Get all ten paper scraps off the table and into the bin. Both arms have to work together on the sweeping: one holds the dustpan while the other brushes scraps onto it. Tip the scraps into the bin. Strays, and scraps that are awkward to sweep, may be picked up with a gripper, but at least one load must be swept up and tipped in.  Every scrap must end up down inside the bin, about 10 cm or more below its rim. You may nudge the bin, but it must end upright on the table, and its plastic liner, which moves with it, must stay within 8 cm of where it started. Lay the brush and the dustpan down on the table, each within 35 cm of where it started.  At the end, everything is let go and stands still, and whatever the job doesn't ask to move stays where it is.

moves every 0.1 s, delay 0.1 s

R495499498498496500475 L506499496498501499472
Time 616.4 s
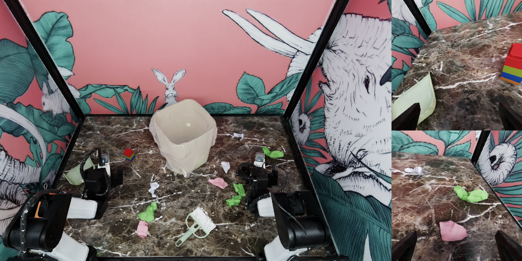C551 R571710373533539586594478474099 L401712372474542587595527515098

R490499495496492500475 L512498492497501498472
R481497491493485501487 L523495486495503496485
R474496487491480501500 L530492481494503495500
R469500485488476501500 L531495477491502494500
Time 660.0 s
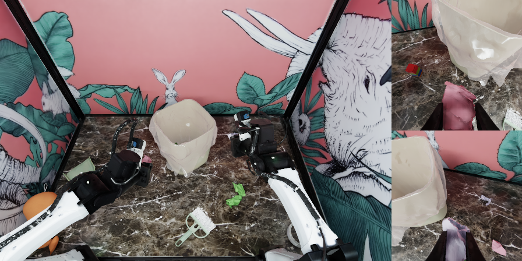C551 R535660374471558576595505532022 L456668351524564573596497472038

R461449525502500501500 L530433556510512494500
R470458520504501502500 L523445542510510495500
R475468517504503501500 L522456533508510496500
R477477516503504501500 L520463529507510497500
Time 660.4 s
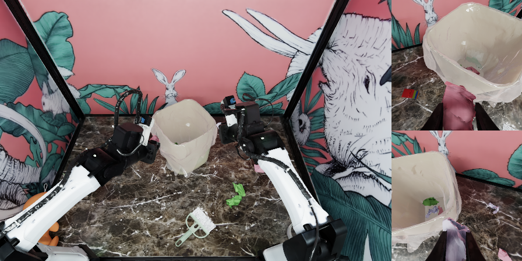C551 R523651380470562572594505535022 L463658366531563571593496462037

R471474523504504500500 L522460539507509497500
R474474518506503502500 L517464532508506496500
R476477518506504502500 L517470531507507497500
R475478519506504501500 L519473532506507498500
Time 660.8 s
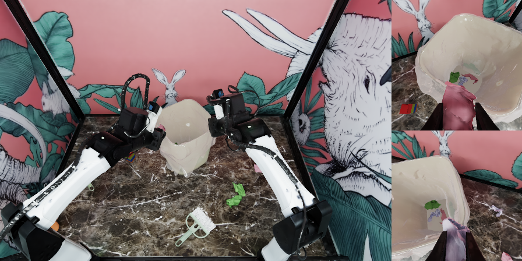C551 R516651386472565571594503534022 L468655375534564569590497457037

R468476524507504501500 L521472540507507498500
R472480520506503502500 L517475533507506497500
R478483516506504502500 L514481526506506497500
R482482514506505503500 L512480522506505497500
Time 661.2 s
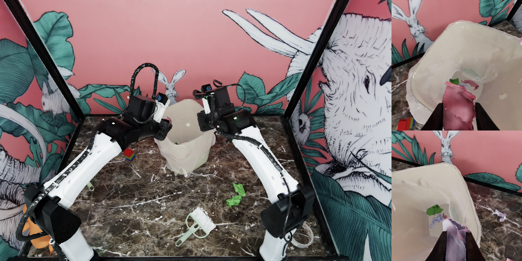C551 R508651392476567570594500533022 L472656386537567564587498451037

R481479514507504503500 L512477523508505496500
R481480512507503503500 L511479521508504496500
R484481510507503503500 L510479518507503496500
R487481509507503504500 L509476517508502496500
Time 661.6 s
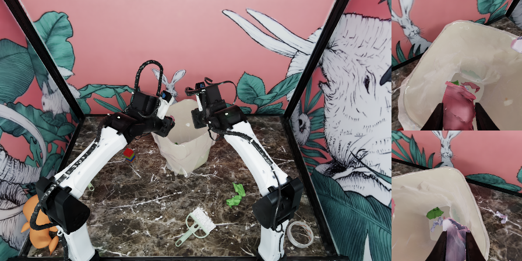C551 R504651395478568570595499531022 L474658390539568562586499448037

R487480508508503504500 L509475516508502496500
R487480508508502504500 L508475515508502496500
R486479508508502504500 L507476515508502496500
R486479509508502504500 L507477515508502496500
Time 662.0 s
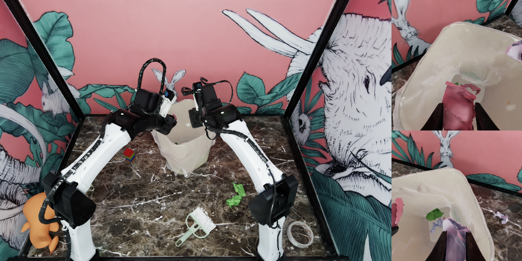C551 R502652396479568570595497530022 L476659393539569561584499447037

R488479508507502505500 L506476513508501496500
R490479506507502505500 L506474511509501495500
R492479504507502505500 L505473509509500495500
R492478503508502505500 L505472508509500495500
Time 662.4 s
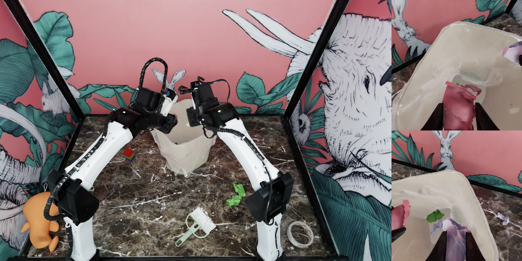C551 R501652397480568570595497530022 L477660395539570560584499445037

R492478504508501505500 L505472508509500495500
R492478504508501505500 L504472508509500495500
R493478504508501505500 L504475508508500495500
R495481505507501505500 L504480507507500496500
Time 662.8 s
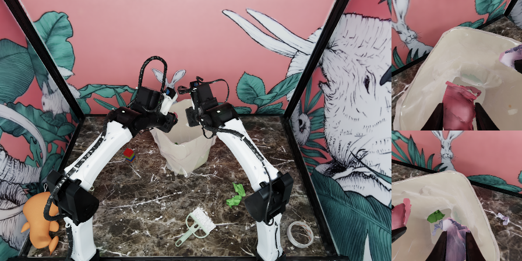C551 R499651397480567572596498529021 L477657396541567562584500445037

R497485503505501503500 L503485505505500497500
R499489501503500502500 L501491503503500498500
R500492500 L500495501
R500497499
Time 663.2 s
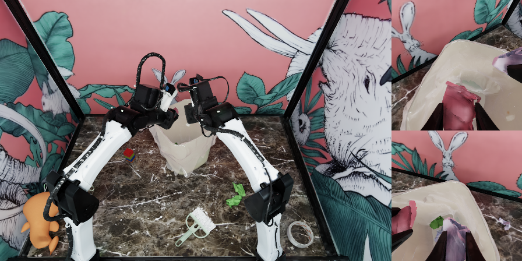C551 R498647399478563575596499528021 L478654397542563565584500445037

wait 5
R501501498
R501501498
R501501498
R501501498
R501501498
R501501499
hold
hold
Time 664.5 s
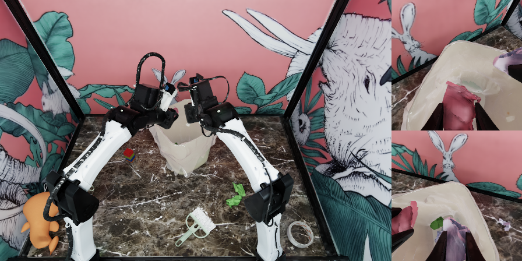C551 R498647398478563575596499528021 L478654397542563565584500445037

hold
hold
hold
R500500500501500500534 L500500499500500500534
R500500500501500500534 L500500499500500500534
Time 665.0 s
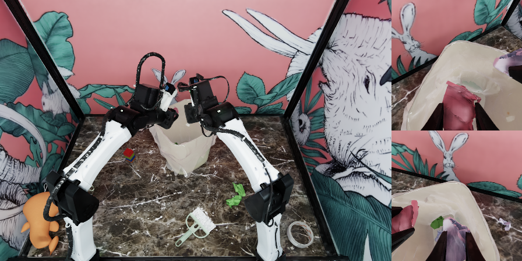C551 R498647398478563575596499529028 L478654397542563565584500445043

R500501500500500500520 L500500499500500500520
R499502502
R499504502
R499504502
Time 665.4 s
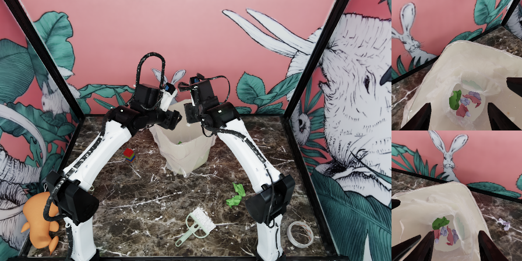C551 R499646398478562575596499529054 L478654397542563565584500445069

R499504489497503501500 L488496494499496500500
R499504476494506502500 L477491488499492500500
R500504462491509503500 L465490483498487500500
R502501452490511504500 L458490481498484500500
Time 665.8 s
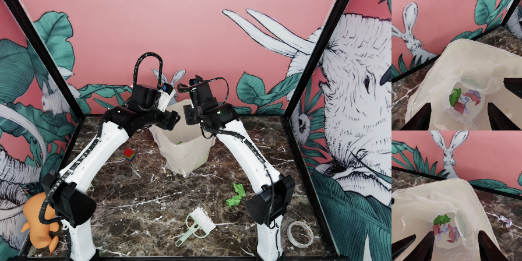C551 R497648393478565573596502527054 L474651394541563566585499448069

R506502449489513504500 L455494482497482501500
R509504462490512502500 L466502488496486502500
R510509463489513501491 L465511489495485502476
R510515461488514501491 L462518488494484502476
